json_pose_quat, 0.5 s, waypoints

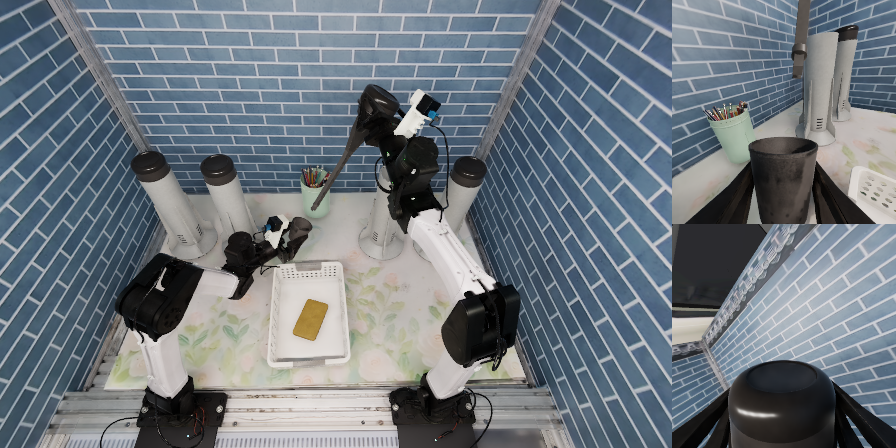R 494 -164 537, 87 24 42, 44 -75 -49, 86. L 431 41 170, 64 -77 -2, -76 -64 -10, 56. Camera -128 -57 881, 64 -2 -77, -1 -100 1
{"right": {"position": [0.494, -0.164, 0.537], "rotation": [0.346, -0.533, 0.081, -0.768], "gripper": 0.086}, "left": {"position": [0.431, 0.041, 0.170], "rotation": [0.263, 0.631, -0.335, 0.648], "gripper": 0.056}}

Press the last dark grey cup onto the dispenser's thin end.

{"right": {"rotation": [0.347, -0.534, 0.079, -0.767], "gripper": 0.044}, "left": {"position": [0.436, 0.007, 0.239], "rotation": [0.253, 0.593, -0.364, 0.672], "gripper": 0.016}}
